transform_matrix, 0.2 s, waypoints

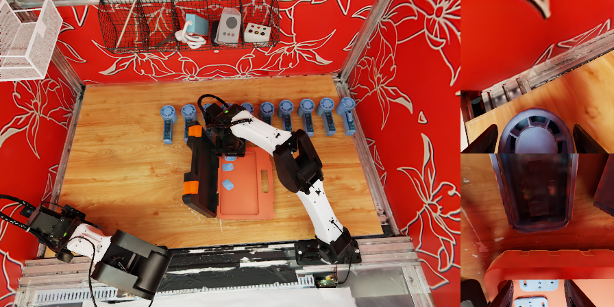R 343 -7 27, 1 1 -100, -3 -100 -1, 50. L 101 541 52, 28 66 -69, 91 -42 -3, 76. Camera -103 5 888, 47 -1 -88, -3 -100 0
right matrix: 0.999 -0.034 0.006 0.343 -0.034 -0.999 0.007 -0.007 0.006 -0.008 -1.000 0.027; gripper: 0.050
left matrix: 0.312 0.908 0.281 0.101 0.621 -0.419 0.662 0.541 0.719 -0.032 -0.694 0.052; gripper: 0.076

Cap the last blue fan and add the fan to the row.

right matrix: 0.999 -0.034 0.009 0.342 -0.034 -0.999 0.003 -0.008 0.009 -0.003 -1.000 0.022; gripper: 0.049
left matrix: 0.313 0.907 0.282 0.101 0.629 -0.421 0.654 0.540 0.712 -0.027 -0.702 0.043
